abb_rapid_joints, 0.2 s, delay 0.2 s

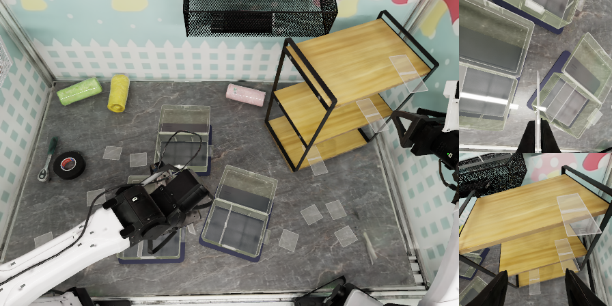R joints -35 75 81 -38 -46 -13, 355 -404 362, 90 25 -36, 20 -96 -18, 61. L joints -53 82 70 -57 -10 -71, 217 72 160, 35 -15 -93, 30 -92 26, 7. Camera -5 -3 863, 47 -5 -88, -2 -100 4
T_ROB_R: MoveAbsJ [-35.1,75.2,80.9,-37.5,-45.9,-12.7], vmax, fine, tool0;
T_ROB_R: g_MoveTo 60.6;
T_ROB_L: MoveAbsJ [-53.4,82.3,69.8,-57.3,-9.8,-70.6], vmax, fine, tool0;
T_ROB_L: g_MoveTo 6.6;

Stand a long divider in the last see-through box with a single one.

T_ROB_R: MoveAbsJ [-38.3,85.1,95.4,-46.3,-45.2,-23.3], vmax, fine, tool0;
T_ROB_R: g_MoveTo 61.3;
T_ROB_L: MoveAbsJ [-51.6,79.1,62.0,-60.9,-11.0,-71.5], vmax, fine, tool0;
T_ROB_L: g_MoveTo 0.0;
